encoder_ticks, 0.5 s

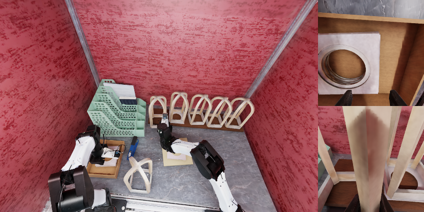R joints 44 134 87 30 41 9, 513 39 109, 98 4 -21, 5 -100 5, 21. L joints 21 79 55 -65 0 106, 207 383 84, 0 -1 -100, -100 -9 0, 45. Camera -78 53 872, 69 4 -72, 9 -100 3
2549,3571,3033,2395,2514,2147,21,2283,2952,2673,1305,2052,3249,45

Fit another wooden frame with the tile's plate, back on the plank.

2646,3396,2823,2447,2623,2194,0,2283,2952,2673,1305,2052,3249,45
